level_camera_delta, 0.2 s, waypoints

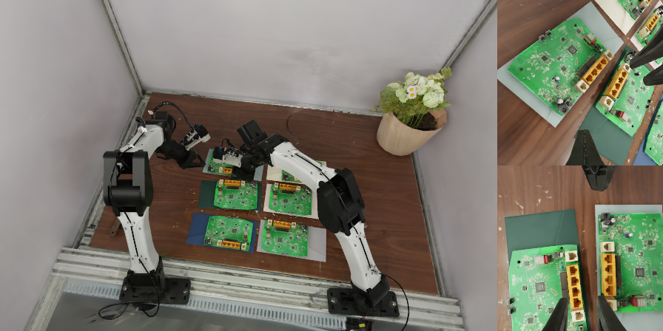R -34 885 529, -49 87 11, 18 -2 98, 28. L -150 883 565, 66 75 3, 48 -39 -79, 2. Camera 959, 1 84 54, 100 -2 0

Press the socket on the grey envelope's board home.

R536490471500499489501 L499488477527514512501
